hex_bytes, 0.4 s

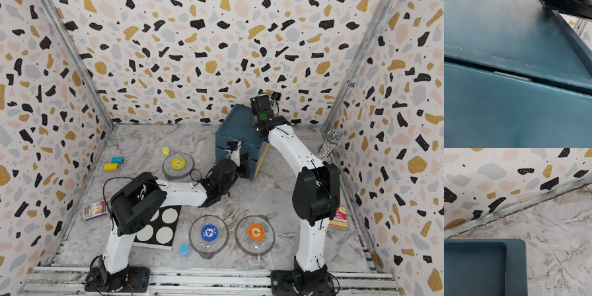R 200 630 670, 36 57 74, 90 0 -43, 14. L 95 693 539, 53 15 84, 82 -34 -46, 0. Camera 866, 0 77 64, 100 0 0

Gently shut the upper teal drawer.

80B8058077F7816817FFF8287F77B282083D82EFFF
